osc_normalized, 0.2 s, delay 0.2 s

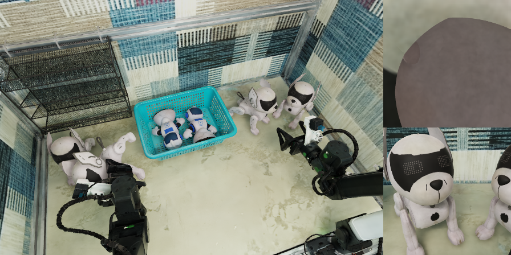R 373 -308 137, 100 4 -9, 3 -100 -6, 92. L 390 329 164, 89 36 -29, 45 -53 72, 73. Camera 35 182 823, 54 -19 -82, -32 -95 1

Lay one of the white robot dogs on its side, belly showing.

[0.000, 0.000, 0.000, 0.000, 0.000, 0.000, -1.00, -0.046, -0.011, -0.042, -0.240, 0.008, 0.025, 0.27]
